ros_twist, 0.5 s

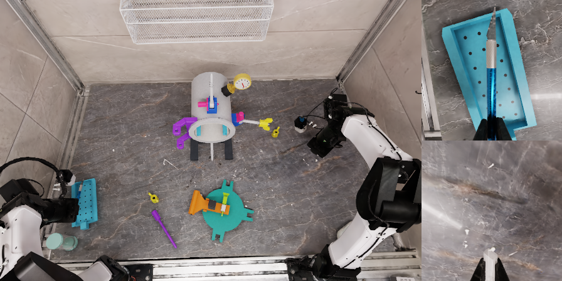R 379 -360 59, 6 -3 -100, 63 -77 7, 10. L 201 457 62, 25 -1 -97, -4 -100 0, 7. Camera 33 30 838, 45 -2 -89, -4 -100 0

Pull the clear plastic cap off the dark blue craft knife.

right_twist: {linear: {x: 0.009, y: -0.008, z: -0.003}, angular: {x: -0.01, y: 0.01, z: 0.01}}
right_gripper: {position: 0.000}
left_twist: {linear: {x: 0.000, y: 0.000, z: 0.000}, angular: {x: 0.00, y: 0.00, z: 0.00}}
left_gripper: {position: 0.000}
